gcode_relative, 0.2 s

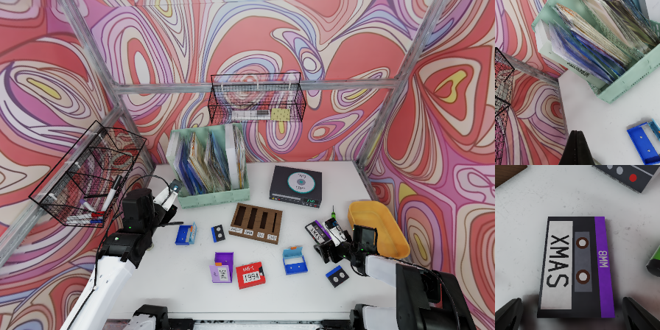R 287 -277 15, 61 36 -71, 48 -88 -3, 89. L 327 305 269, 88 10 -47, -26 -73 -63, 0. Camera -89 3 843, 70 3 -71, 1 -100 -3

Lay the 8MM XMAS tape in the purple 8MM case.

T1 G91 G1 X0.2 Y0.2 Z-0.6 A0.0 B0.0 C0.0 S89.5
